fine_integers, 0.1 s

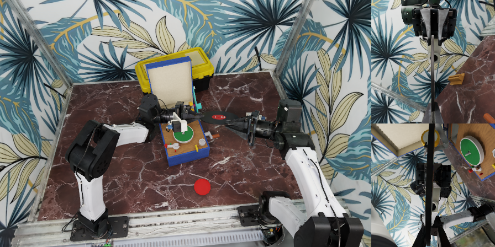R 247 -175 270, 40 89 -20, -55 5 -83, 16. L 312 -87 230, -16 -99 6, -58 5 -82, 3. Camera -139 -7 882, 55 -3 -84, -8 -100 -1
24650,-17459,26952,-15721,8304,980,1568,31229,-8696,22968,4166,-17999,18102,273

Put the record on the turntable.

23761,-18873,27307,-15715,8312,1100,1580,31229,-8696,22968,4133,-18019,18129,0
